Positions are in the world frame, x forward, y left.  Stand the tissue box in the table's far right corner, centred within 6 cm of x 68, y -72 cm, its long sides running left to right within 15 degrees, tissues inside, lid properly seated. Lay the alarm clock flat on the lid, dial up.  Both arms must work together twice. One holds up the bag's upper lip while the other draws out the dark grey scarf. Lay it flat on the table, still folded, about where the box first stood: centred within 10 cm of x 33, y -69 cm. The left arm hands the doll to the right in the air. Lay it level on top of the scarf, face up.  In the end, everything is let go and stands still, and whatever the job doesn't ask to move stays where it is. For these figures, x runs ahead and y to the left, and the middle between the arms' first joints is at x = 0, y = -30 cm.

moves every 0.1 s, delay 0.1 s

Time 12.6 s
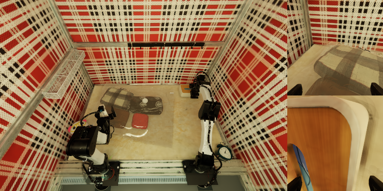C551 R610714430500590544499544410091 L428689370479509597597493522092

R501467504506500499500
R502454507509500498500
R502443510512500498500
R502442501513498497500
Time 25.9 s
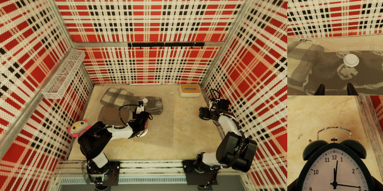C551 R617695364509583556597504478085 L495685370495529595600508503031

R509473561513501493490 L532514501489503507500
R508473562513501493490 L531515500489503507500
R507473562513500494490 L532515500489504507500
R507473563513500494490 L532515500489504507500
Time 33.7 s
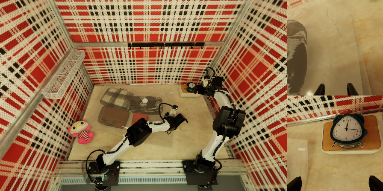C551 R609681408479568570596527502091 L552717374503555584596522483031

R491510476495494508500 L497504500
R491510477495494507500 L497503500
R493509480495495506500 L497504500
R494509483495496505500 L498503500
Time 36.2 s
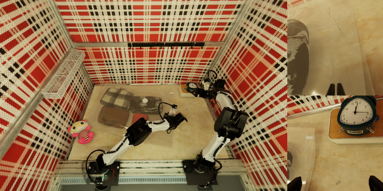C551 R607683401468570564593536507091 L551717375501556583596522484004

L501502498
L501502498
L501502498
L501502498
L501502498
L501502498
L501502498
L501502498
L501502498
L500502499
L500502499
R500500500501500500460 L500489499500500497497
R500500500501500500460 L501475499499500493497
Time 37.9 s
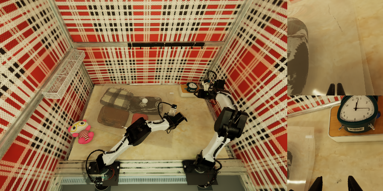C551 R605685400467571562593537506034 L551717374503559581596520482004

R468509488487495508500 L503426504501499481497
R468512487485496509500 L502422506502498480497
R466516486483496510500 L499422506503498480497
R472515489485496509500 L499430506503498482497
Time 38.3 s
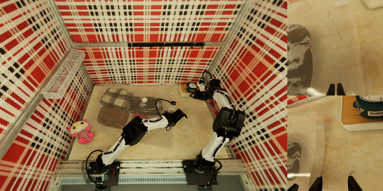C551 R597685396461576552590543505034 L551708373509562578598509481004

R465519488484495510500 L497423507504498480497
R463521486482495511500 L494419508503497479497
R470518489485496509500 L495427508504497481497
R466518489483495510500 L492422509504497480497
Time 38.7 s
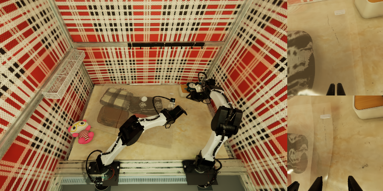C551 R587688393453579540587550503034 L550698373516564576598499481004

R463517488481495511500 L490419509504497479497
R469515490484496509500 L490426509505496481497
R464517489484496508500 L487421510505496479497
R461517488484496507500 L484419510504496479497
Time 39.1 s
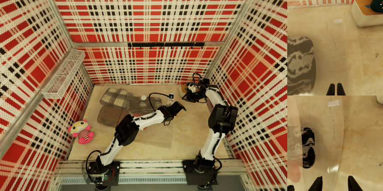C551 R580691391447580529584555500034 L549689373521564574598490481004

R469514491487497506500 L486427510505496481497
R465515493488497504500 L482423510505495480497
R463515494488498502500 L479421511505495479497
R471514496490498501500 L481428511505495481497
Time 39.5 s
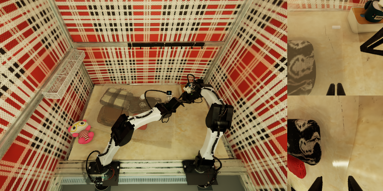C551 R572692389445580523582557499034 L548681373527563573596481481004

R467516497489497500500 L477425511505494480497
R467518498488498499500 L474423512505494479497
R476517498489499498500 L477431511505494481497
R484515496491500499500 L480439510506494484497
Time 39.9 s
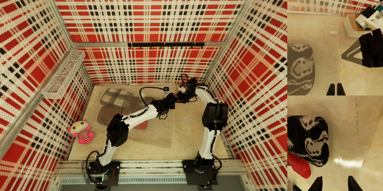C551 R562693390444581517582557499034 L545672374533562571594471482004

R484515495491500498500 L478439511506493484497
R480515497491499498500 L476438511506493484497
R476516499490498497500 L474432511506493482497
R478516497491498498500 L474435511506493483497
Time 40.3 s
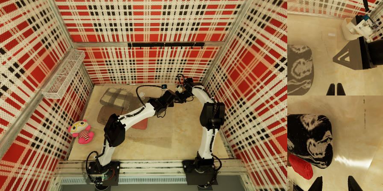C551 R556694391445582514583556498034 L543667375537561570592465482004

R482517495490499498500 L478442511507493486497
R487517494491500498500 L481450510507493488497
R487516496491499498500 L483453509507492489497
R486516496492499498500 L483454510507492489497
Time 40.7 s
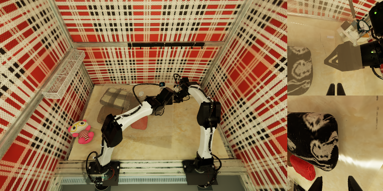C551 R551695391445583511583555496034 L542664375539560569591461482004

R486515496492498498500 L483454510507492489497
R487515495492499498500 L484455509507493490497
R488515496492499498500 L486460508507493491497
R489516495492499498500 L490468507507494494497
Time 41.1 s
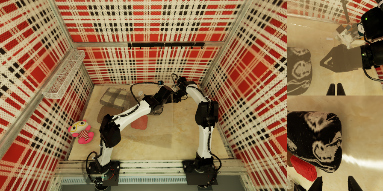C551 R548695391446584509584555496034 L539659376541559570589457484004

R492515495493499498500 L496477505507495496497
R494515494493499498500 L500485504506497498497
R496514494493499498500 L502488503505498499497
R496514495494499498500 L502490502505499499497
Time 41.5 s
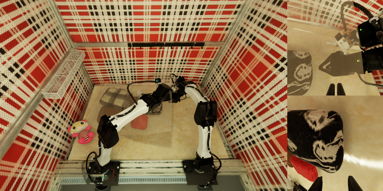C551 R547696391446584508584554496034 L537655377540555573588455487004

R496514495494499498500 L503491501504499499497
R496514495494499499500 L504492500503500499497
R496513495495499499500 L504494499
R498508496496499499500 L504496499
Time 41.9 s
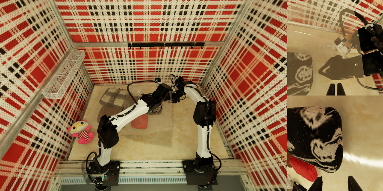C551 R546699391447585505585553495034 L536653378538553576588455488004

R499502498 L504497499
L504498498
L504498498
L504499498
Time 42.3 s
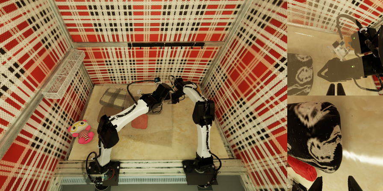C551 R546699390447585503585553494034 L536653379537553577588455488004

L504499498
L504500498
L504500498
L504500498
L504500498
L504500498
L504501498
L504501498
L503501498
L503502498
L503502498
L503502498
L503502498
R494504502 L502502498
R487509503 L502502498
R482513504500501500500 L502502498
R481515505 L502502498
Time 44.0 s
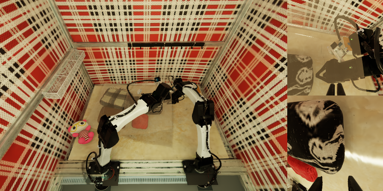C551 R543700390448585502585552495034 L536652379538552577588454488004

R486514505 L502502498
R492514505500503500500 L501502498
R496514504499503500500 L501502499
R497516502 L501502499
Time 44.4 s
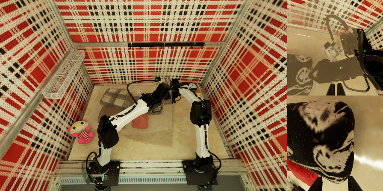C551 R539702392447585504585553496034 L536652379538552577588454487004

R498515500498502500500 L501502499
R498517498497502500500 L501502499
R498517498497502500500 L501502499
R498518498 L501502499
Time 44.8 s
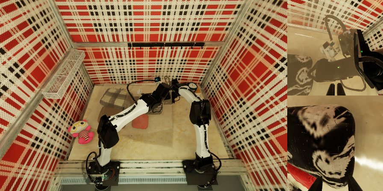C551 R538704392447585505585553495034 L536652379538552577588454487004

R498517497 L501502499
R498514497 L501502499
R499511497 L501502499
R500510497 L501502499
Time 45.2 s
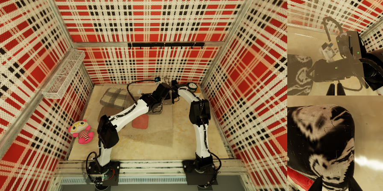C551 R538706392447585504585553495034 L536652379538552577588454487004

R501510497 L501502499
R501510496 L500502499
R500508497 L501502499
R500505498 L500502499
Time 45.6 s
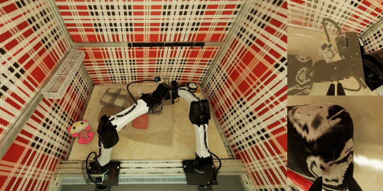C551 R538708392447585504585553493034 L536652379538552577588454487004

R500502499 L500502499
L500502499
hold
hold
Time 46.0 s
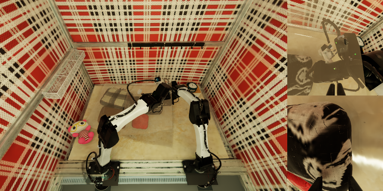C551 R538709391447585503585553492034 L536652379538552577588454487004

hold
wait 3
R500500500500499500466
R500500500500499500466
R500500500500500500486
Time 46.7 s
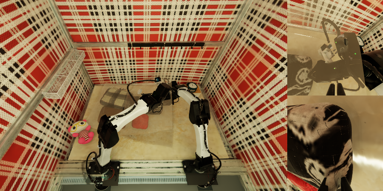C551 R538708391447585503584553493010 L537652379538552576588455487004

R500501500500500499491
R500501500500500499491
R500501500500500499491
hold
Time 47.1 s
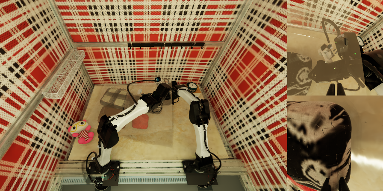C551 R538708391447585503584553493009 L537652379538552576588455487004

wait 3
R514499499500500498491
R527498498500500497491
R540497498501500496491
R549496496500499494491
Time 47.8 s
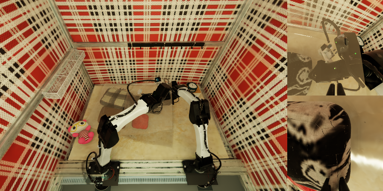C551 R538709391447585503584553493009 L537652378538552576588455487004

R556494495500500493492
R559492494500500492492
R559491493501500491492
R558490491501500491492
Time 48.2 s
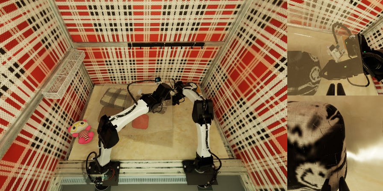C551 R552709391449586502586551492009 L537652378539552576588454486004

R557489488501499490492
R556488486501499490492
R554488482501501491491
R553488479501504492492
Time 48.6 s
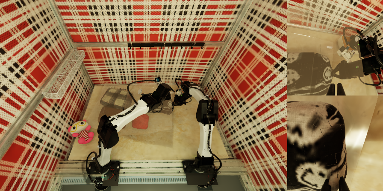C551 R566709390454589502588546492009 L537652378539552576588454486004

R550488475501509494492
R547487475502513496491
R543487474502516497491
R540487474503517497491
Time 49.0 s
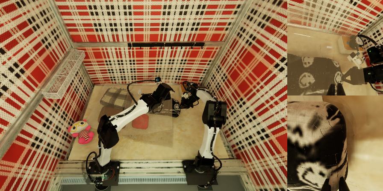C551 R579708381458591505589542483009 L537652378539552576588454486004

R538487474503519498491
R537488474503519498492
R537488475503520498491
R536488475503520498491
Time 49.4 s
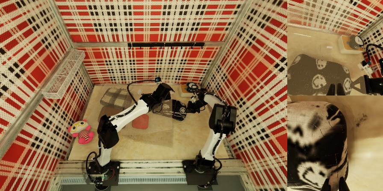C551 R588708373460591510586541470009 L537652378539552576588454486004

R534488473503521498491
R532488471504521498491
R529489470504524498491
R527489471504526498491
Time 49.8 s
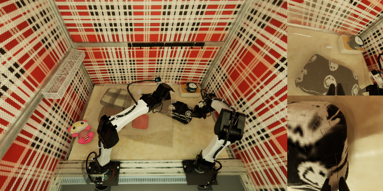C551 R597708361464592518578540452009 L537652378539552576588454486004

R524489471504528498491
R523489472504529498491
R521490472504529498491 L505511500500500504497
R520490473504530499491 L510521499501500507497
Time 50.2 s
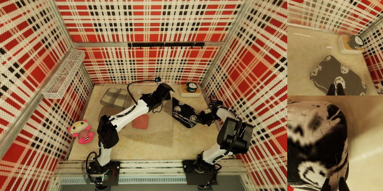C551 R602708350471592525563538433009 L537652378539552576588454486004

R517491475504530499491 L516533498502500511497
R515491476504530498491 L522545498502500515497
R512492480504530498492 L523555502503499518497
R510493482504530498491 L521559505503499519497
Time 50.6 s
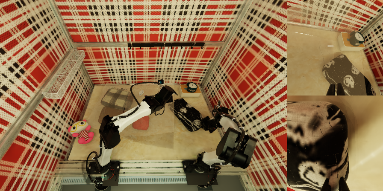C551 R605708341478593531546537420009 L541657375537553576590459485004

R509494483505531498491 L517558505503499518497
R509494483505531498491 L514556506503498517497
R509495482504532498491 L512556507504498518497
R510496483503532498491 L511559508504498518497
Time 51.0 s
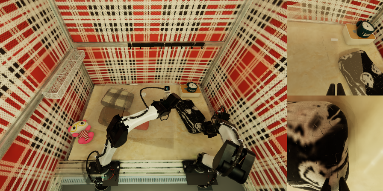C551 R604708334489593536522538410009 L548672373529556577595475483004

R510495490503525498491 L509560508504498519497
R509495496503517498491 L507560509504498518497
R508495500504510499491 L504559510503498518497
R507495501504507498491 L502559510503498518497
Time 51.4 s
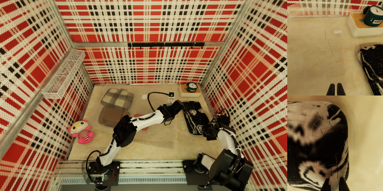C551 R605708331495593537506537407009 L552686372521558579598489482004

R507495501504505498491 L501559510504498519497
R506495501504505498491 L499557510504498519497
R506496501504504498491 L497545510503498515497
R505496503503502498492 L496540510503498513497
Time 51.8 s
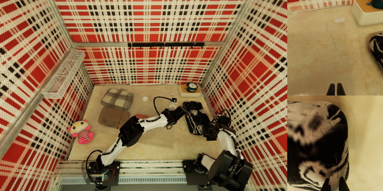C551 R605708330496593538503538407009 L553698372514558580598501482004

R504496505503501498491 L495535510503499512497
R503496505503500499491 L495535510503499512497
R502496505 L495535510503499512497
R501497505 L495531509503499511497
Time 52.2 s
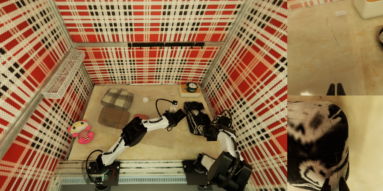C551 R606708330498592539501539408009 L553705372510558581598509482004

R501497504 L495528509502499510497
R500497503 L495526509502499509497
R500498502 L495526510502499509497
R500498502 L495527509502499509497
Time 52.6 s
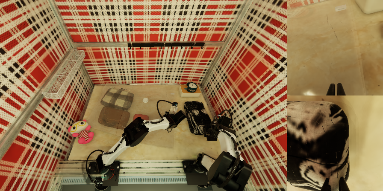C551 R607707331499592539501539408009 L553708372508558581598512482004

R500498502 L495528509502499509497
R500498502 L495526509502499509497
R500498502 L495523509502499508497
R500498502 L495520509502499507497
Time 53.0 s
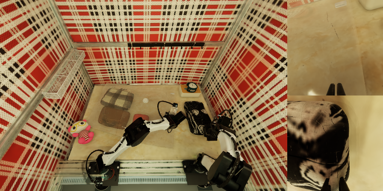C551 R607707331499592539501539408009 L553711373506558582597514482004

R500499501 L495518508502499507497
R500499501 L495518508502499506497
R500498501 L495518509502499506497
L496515507502499506497
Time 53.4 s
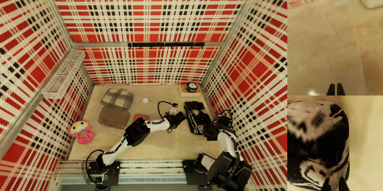C551 R607707331499592539501539408009 L553712373505557582597516482004

L497509505501499504497
L498501504
L498497503
L498497503
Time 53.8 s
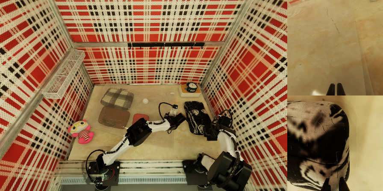C551 R607707331499592540501540408009 L553716374503557582596520483004

L498497502
L498498502
L498498501
L498499501
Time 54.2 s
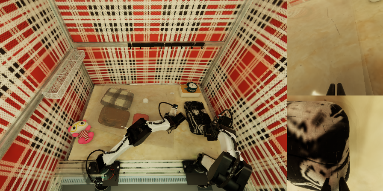C551 R607707331499592540502540408009 L553716374503557582597520483004

L498499501
L498499500
L498499500
L498499500
L498499500
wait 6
R499501500499500500540 L499493500500500500540
R499501500499500500540 L500487500500500500540
R499502499499500500537 L502474500500499498535
R499505496498500500510 L505461499501499496510
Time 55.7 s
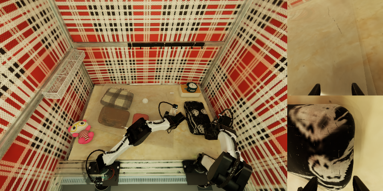C551 R607705332499591542502542409052 L551716375501557582595525482047

R499495495497500500505 L498454496500498494505
R499483495 L491451492498497492500
R498472495 L481456488497496490500
R497466495 L473468484495495489500
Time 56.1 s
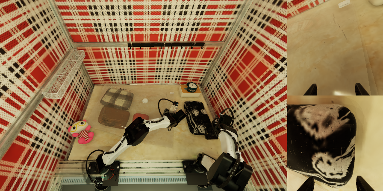C551 R607702333500591542502542409057 L549706374499557582595527482051

R493475492499494498500 L468483481493495489500
R489484491501488496500 L469491480492495488500
R486490490503482493500 L471493480492496487500
R484490493505478491500 L472491480492496486500
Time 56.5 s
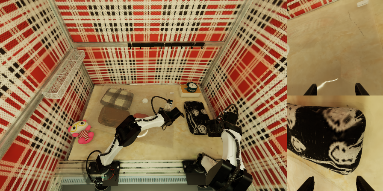C551 R607692333502588547509547412057 L535699370495561579596526486051

R484490496506476490500 L473488480493495486500
R483491497506475490500 L474487480493495485500
R483492498506475490500 L474489480493495486500
R483492498507475490500 L472492479492495486500
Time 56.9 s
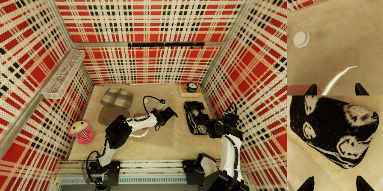C551 R603686332500582557536553423057 L521695365494566575597521489051

R483492498507475490500 L472493480492495487500
R483491499507474490500 L472493479491495487500
R483491499507474490500 L472493479491495488500
R484490499508474490500 L472494478491495488500
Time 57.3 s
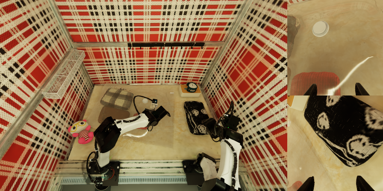C551 R600682332496577563556554437057 L510691362493569572598517492051

R484487500509474489500 L471496478491496488500
R485485501510475489500 L470498478491496488500
R489489501507481492500 L470499478491495489500
R493493501505488496500 L472498478491495489500
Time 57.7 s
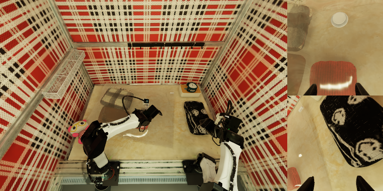C551 R596677332488571570576551461057 L496688356493574567599513496051

R495499500502494499500 L472499478491495489500
R496501500500497500500 L471501477491495489500
R497501500 L470502477491494490500
R498502500 L471503478491493490500
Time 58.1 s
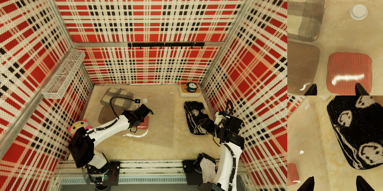C551 R596676332487570571579550465057 L485685352492578563600509500051

R498502499 L471504478490492490500
R499502500 L471505478490491491500
R499501500 L470506477490491491500
L471506477491491491500
